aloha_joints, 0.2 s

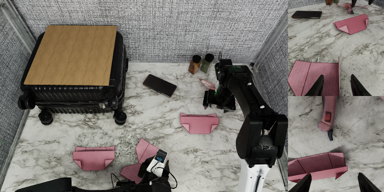R joints 0 127 111 -73 0 14, 433 -301 78, 0 -1 -100, -24 -97 1, 77. L joints -76 101 43 18 -42 -29, 208 -59 75, 79 -39 -48, -45 -89 -1, 45. Camera 2 -10 862, 53 2 -85, 2 -100 -1
[-1.332, 1.761, 0.749, 0.315, -0.729, -0.511, 0.49, -0.007, 2.216, 1.939, -1.278, 0.002, 0.242, 0.83]

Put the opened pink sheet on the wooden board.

[-1.331, 1.903, 0.707, 0.518, -0.719, -0.487, 0.36, -0.007, 2.216, 1.939, -1.278, 0.002, 0.242, 0.84]
